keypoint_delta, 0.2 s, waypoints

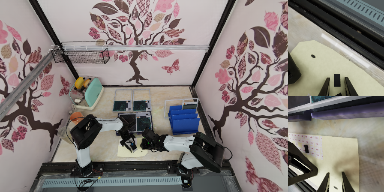R -19 871 266, -52 84 15, 85 51 10, 19. L -90 875 242, 38 75 -54, -80 -2 -60, 23. Camera 892, -1 77 64, 100 1 0

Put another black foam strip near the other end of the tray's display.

R500502500506503500498498500 L500500499514501512487500492
